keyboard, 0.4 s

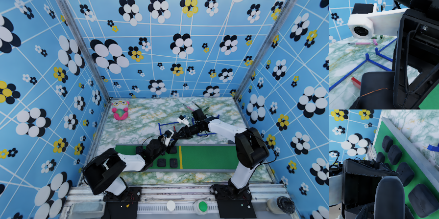R 70 742 389, -89 38 -24, 30 90 32, 38. L 45 753 391, 68 23 70, 72 0 -70, 52. Camera 893, -1 77 63, 100 1 0

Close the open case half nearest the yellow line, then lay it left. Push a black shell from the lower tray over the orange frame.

R> a1 r1 x1 L> x14
